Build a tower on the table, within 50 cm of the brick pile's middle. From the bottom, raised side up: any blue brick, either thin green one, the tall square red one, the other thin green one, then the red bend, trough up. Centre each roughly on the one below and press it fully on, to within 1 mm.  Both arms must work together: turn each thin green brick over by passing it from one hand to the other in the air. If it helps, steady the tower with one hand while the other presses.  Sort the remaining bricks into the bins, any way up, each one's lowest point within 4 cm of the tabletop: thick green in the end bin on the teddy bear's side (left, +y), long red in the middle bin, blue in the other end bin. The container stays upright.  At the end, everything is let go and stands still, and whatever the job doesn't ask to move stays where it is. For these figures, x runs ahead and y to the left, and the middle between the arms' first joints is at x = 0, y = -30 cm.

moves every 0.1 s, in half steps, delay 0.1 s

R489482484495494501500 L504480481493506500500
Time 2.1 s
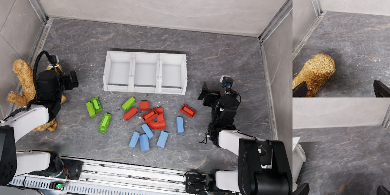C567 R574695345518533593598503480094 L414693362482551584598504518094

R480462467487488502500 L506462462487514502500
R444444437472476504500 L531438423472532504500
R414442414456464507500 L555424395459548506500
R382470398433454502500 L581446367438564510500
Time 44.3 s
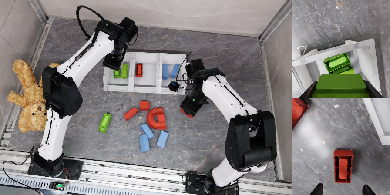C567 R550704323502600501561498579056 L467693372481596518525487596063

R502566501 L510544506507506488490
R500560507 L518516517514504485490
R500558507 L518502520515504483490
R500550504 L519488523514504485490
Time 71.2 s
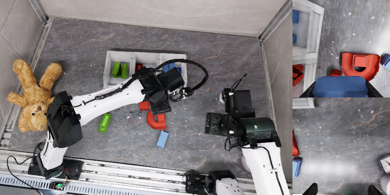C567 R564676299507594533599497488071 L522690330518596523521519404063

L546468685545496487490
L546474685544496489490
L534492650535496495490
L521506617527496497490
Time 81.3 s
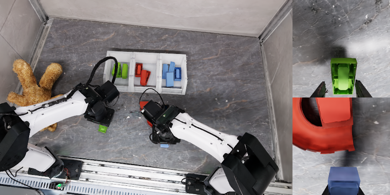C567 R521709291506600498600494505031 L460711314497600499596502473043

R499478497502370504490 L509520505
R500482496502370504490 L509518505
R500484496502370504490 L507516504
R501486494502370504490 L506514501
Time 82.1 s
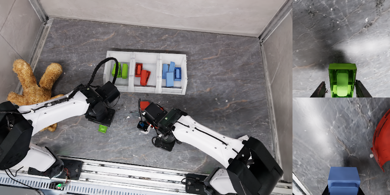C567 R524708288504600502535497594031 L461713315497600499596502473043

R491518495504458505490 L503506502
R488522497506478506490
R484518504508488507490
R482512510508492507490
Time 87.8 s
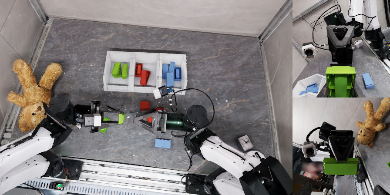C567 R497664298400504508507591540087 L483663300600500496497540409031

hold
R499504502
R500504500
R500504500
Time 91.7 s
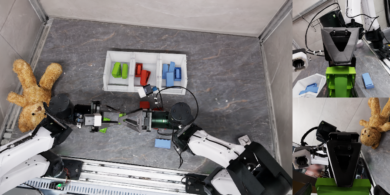C567 R485664299400504505505592540087 L483663300600500496497540408031

R504498500504506498500
R504498498504502498463
R505498496504502498463
R503500495504500498479
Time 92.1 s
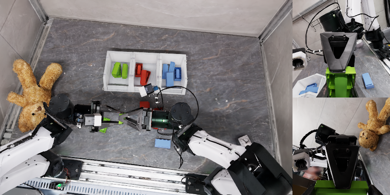C567 R485664300400504508507591540067 L483663300600500497497540408031

R503502495502500497488
R503502495501500498488
R502502497501500498488
R502504497 L498502499498500499518
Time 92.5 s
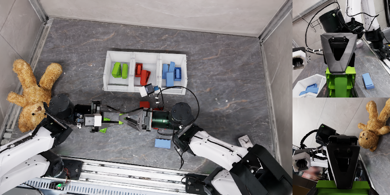C567 R485663299400504509507591541063 L484662300600500496496540409031

R502504497 L498502499498500499518
R510504499 L486504501497500501514
R519504500 L473506503
R534504497 L452506502
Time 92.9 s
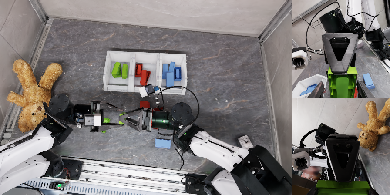C567 R486663299401505509508590542063 L483662301600500497497541409047

R544502496 L440508495
R568522487481508482490 L456542516478494513500
R587542479463518464490 L478574538460486525500
R593572472446528438490 L517602559441474549500
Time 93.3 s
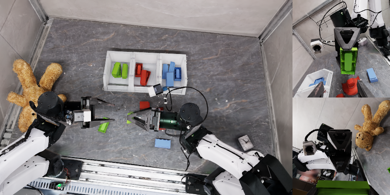C567 R494663299401507514512591540063 L476662305600501502502539408048

R591608472432534418490 L541610576435464566500
R582644474422536396490 L554610578441460588508
R586656472421538381490 L549624571445460605508
R591656463428532369490 L535634563455466620505
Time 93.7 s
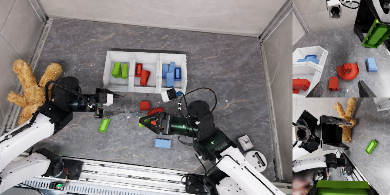C567 R504667297411540523544588516063 L485672317594531511507514401053

R596652455437526363490 L523638555463474629500
R602654453447516362490 L511644544473488633500
R607646456458508363490 L502644536480498632500
R601624467468502381490 L483628518485504612500
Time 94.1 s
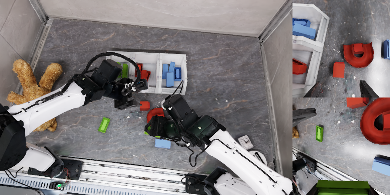C567 R510686294455589511588546490063 L499688330562578510512504401056

R589604476477498401490 L470608503490508592500
R562574486489500436490 L454568487492506560500
R537556489496502463490 L457534486494504538500
R518538492500504481490 L465514484494502522500
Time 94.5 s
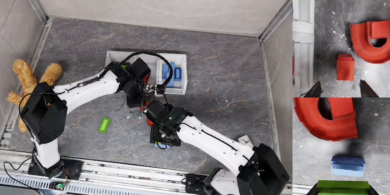C567 R518703290498600499599502490063 L501703333527596506508504400056

R512538491498506487490 L479508488496502514500
R510536492497506489490 L486508489497504510500
R509532493498506492490 L488508488496504507500
R509524496498508492490 L492506490497504505500
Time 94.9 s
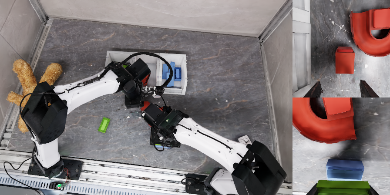C567 R519706290501600500600499491063 L498704333521598506508504400056

R509518496497508494490 L495506492
R510516494495508492490 L499504495
R511516493496506491490 L499504497
R511516493496506491490
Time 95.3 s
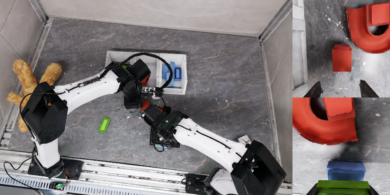C567 R519707290501600501600499491063 L497704332520598504506503400056

R511514493495506492490
R508508495497504494490
R506504497
R504502498
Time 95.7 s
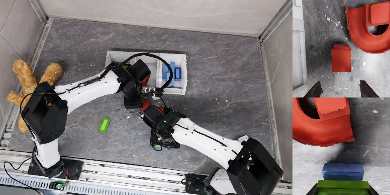C567 R519709289504600499599496488063 L497704331519598504506503400056

hold
hold
hold
hold
hold
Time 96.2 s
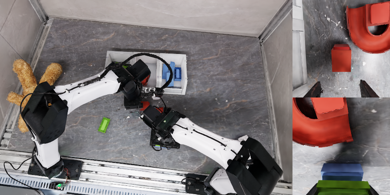C567 R520709289505600499599495488063 L497704331519598504506503400056

hold
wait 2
R498502503501500503490 L504518500
R495506504 L507536500497498501500
R494508506 L510550499
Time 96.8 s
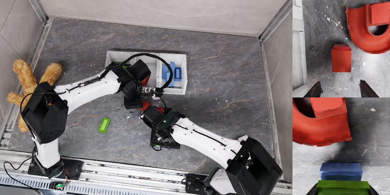C567 R520709289505600499599495488063 L498705332520598504506503400056

R494510506 L510554499
R494508506 L513544498
R494506506 L514532499
R494506506 L515522502
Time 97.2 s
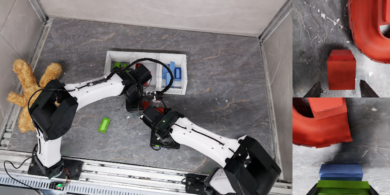C567 R520710289506600498599494488063 L498714332518598503506502400056

R494504506 L512518500
R495504504 L509514501
R495504504 L506510497
R495502504 L505506496
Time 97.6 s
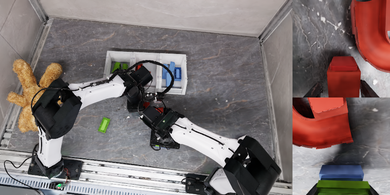C567 R520710289505600499599495488063 L499716332519598503505502400056

R495500504 L503504495
R496500502 L501504494
L500504496
L500504496
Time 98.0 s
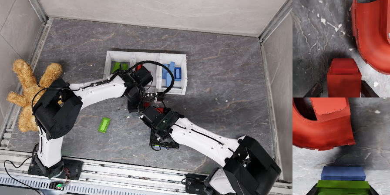C567 R519711290504600500599496488063 L500717332519598504506503400056

hold
hold
hold
hold
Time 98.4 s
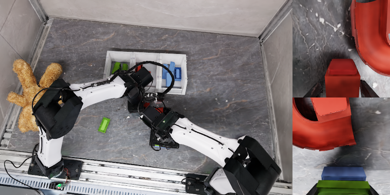C567 R519711290504600500599496488063 L500717332519598503507502400056

hold
R502500501
R505502503
R503502502
R503502502
R500502500
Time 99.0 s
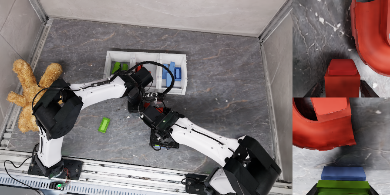C567 R519711290504600499599496488063 L500717332519598503507502400056

R499502497
hold
R498504499
R500504500
R500504500
R500506500
R500506500
R503510499
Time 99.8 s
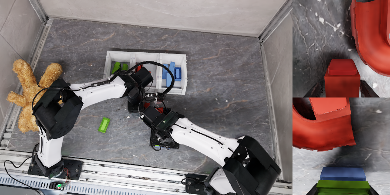C567 R519711290504600499599496489063 L500717332519598503507502400056

R505510496498502499490
R508516495498502496490
R510520492496502495490
R513524489494502494490
R514528488494502494490
R514528488494502494490
R514526488494500494490
R514526488494500494490
R513524487495500492490
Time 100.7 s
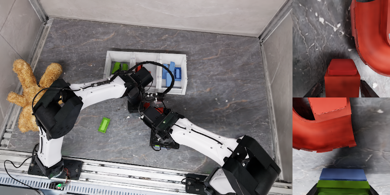C567 R519712290504600499599496489063 L500717332519598503507502400056

R513520487493500491490
R514520488493502491490
R514520488493502491490
R514520488493502491490
R514520488493502491490
R516520489493502491490
R514520488493502491490
R514520488493502491490
R514520488493502491490
R514520488493502491490
R508510495498502496507
R500502500500502500500
R500500500500502500527
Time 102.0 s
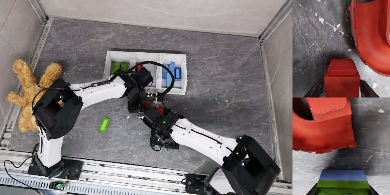C567 R519712289504600499599496489063 L500717332519598503507502400056

R499498502500502500527
R500488500500502500516
R500476500
R500450500
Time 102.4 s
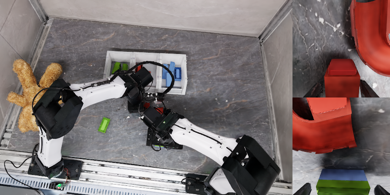C567 R519712289504600499599496489089 L500717332519598503507502400056

R499426502
R517402510507496504500 L500498500500500500463
R539392513510492503500 L501498498500500500463
R582396518513486501500 L501498498500500500480
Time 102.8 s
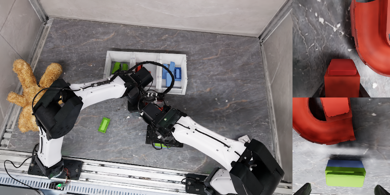C567 R519704291502600501599498489089 L500717332519598503507502400035

R610404526518478497500 L500496500500500500489
R627418529521474492500 L500474500500500500489
R627428529523468488500 L500452500500500500489
R601444522518470485500 L507406488515500490490
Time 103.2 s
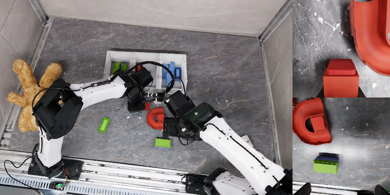C567 R535690295499600510600502493089 L500717331519598503507501400031

R576452517513474487500 L517364480531502479490
R525450517503498506500 L529328455559500451490
R486442520497522528500 L540314440581496429490
R463436523490548552487 L556326433582488409490
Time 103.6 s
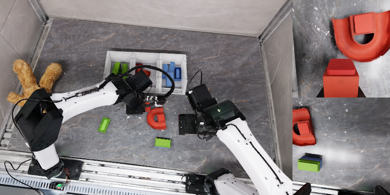C567 R545684298500599514600500498089 L500702323529595514504514401031

R452440518479564567487 L582330444577480392490
R450442514470574575477 L598360484558476402490
R445440511465576579484 L598380511543476416490
R437438512460574583486 L575398535527478439490
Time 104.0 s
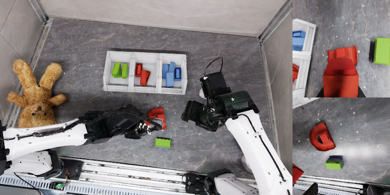C567 R542676304476596510590526466065 L509687306561569538511540409031

R435436512456572586494 L544420540518480457490
R427436517455566585500 L519444530512484472490
R421436523453562584500 L511456525509488480490
R422450521460548572500 L507466520506490485490
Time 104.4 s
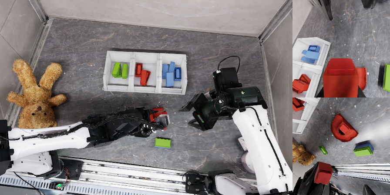C567 R535669306444583505558543430056 L515680308569555546524543413031

R429466518465538559500 L503470518505490487490
R451478513477524540500 L503476515505492491490
R468478511489514526500 L501482510504494493490
R481476509497506517500 L501488505
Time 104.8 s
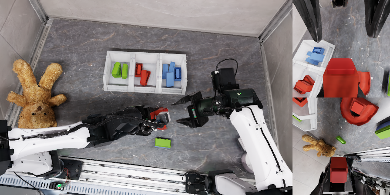C567 R529667309427568504532540414056 L516678310570551550528544415031

R487482506501502510500 L501490503
R490486501502500508500 L500494500
R492486502503500506500
R493488500503498506500 L499496497
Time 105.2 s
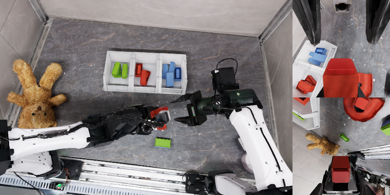C567 R527666310424565505528540413056 L516677311570550551530544416031

R496492500
R497494498
R498496499
hold
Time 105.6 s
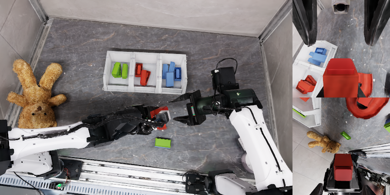C567 R527665310423563505528541413056 L516677311570550551530544416031

hold
hold
hold
hold
hold
